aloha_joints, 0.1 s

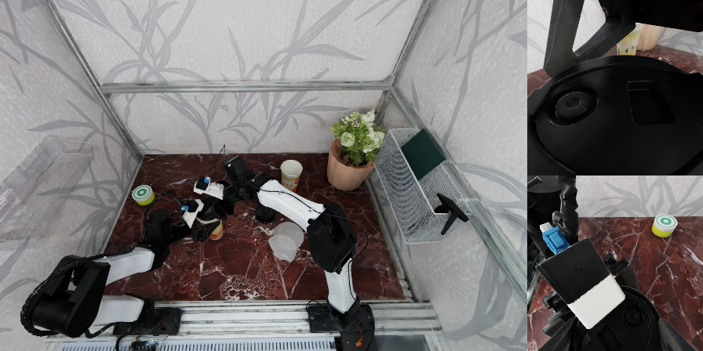R joints 42 112 95 -29 -38 -32, 308 119 211, -1 82 -58, 100 0 -1, 74. L joints -14 78 19 40 34 11, 308 126 139, 61 -74 -28, -77 -64 1, 79. Camera -124 -66 894, 63 0 -77, -2 -100 -1
[-0.251, 1.360, 0.333, 0.690, 0.601, 0.187, 0.84, 0.740, 1.960, 1.653, -0.510, -0.655, -0.553, 0.79]

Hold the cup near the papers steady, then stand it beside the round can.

[-0.251, 1.360, 0.333, 0.690, 0.601, 0.187, 0.82, 0.752, 1.966, 1.630, -0.469, -0.627, -0.538, 0.76]
